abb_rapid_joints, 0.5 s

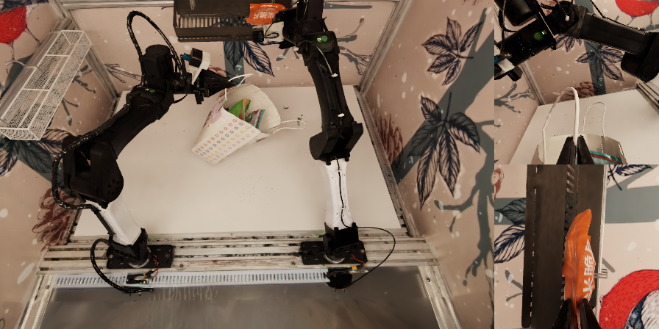R joints 13 137 165 -43 -12 -91, 614 -140 400, 88 39 -27, 26 7 96, 11. L joints -18 102 88 8 70 19, 390 9 362, 4 -100 -5, -98 -3 -22, 5. Camera -182 -43 855, 52 0 -85, -2 -100 -2
T_ROB_R: MoveAbsJ [12.6,136.9,165.3,-43.1,-11.7,-91.4], vmax, fine, tool0;
T_ROB_R: g_MoveTo 11.1;
T_ROB_L: MoveAbsJ [-18.0,101.7,87.8,8.3,69.9,18.7], vmax, fine, tool0;
T_ROB_L: g_MoveTo 4.7;

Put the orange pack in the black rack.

T_ROB_R: MoveAbsJ [12.6,135.1,162.0,-42.0,-11.9,-91.5], vmax, fine, tool0;
T_ROB_R: g_MoveTo 51.7;
T_ROB_L: MoveAbsJ [-17.9,101.5,87.8,9.4,70.6,18.7], vmax, fine, tool0;
T_ROB_L: g_MoveTo 1.4;
